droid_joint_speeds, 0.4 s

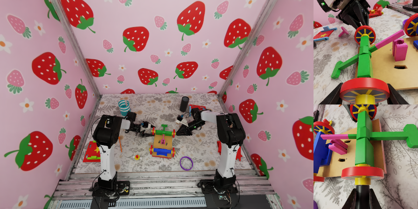R joints 10 118 74 -50 -54 -63, 317 -110 51, -18 80 -57, 89 -12 -44, 19. L joints -12 121 62 -7 73 80, 339 73 48, -7 -96 -27, -96 14 -23, 59. Camera -132 66 863, 67 -2 -74, -2 -100 1

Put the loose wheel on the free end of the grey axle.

[-0.02, 0.00, -0.01, -0.01, 0.00, 0.01, 1.00, 0.00, 0.00, 0.00, 0.00, 0.00, 0.00, 0.81]
